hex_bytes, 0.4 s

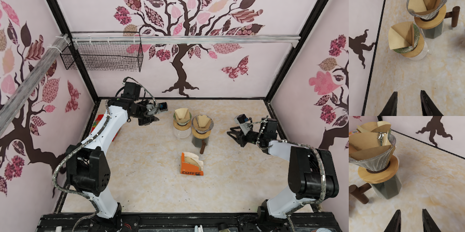R 286 759 543, -67 43 60, 67 1 74, 30. L -87 656 558, 53 74 41, 13 41 -90, 30. Camera 885, 0 76 65, 100 0 0

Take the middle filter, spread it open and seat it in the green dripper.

done
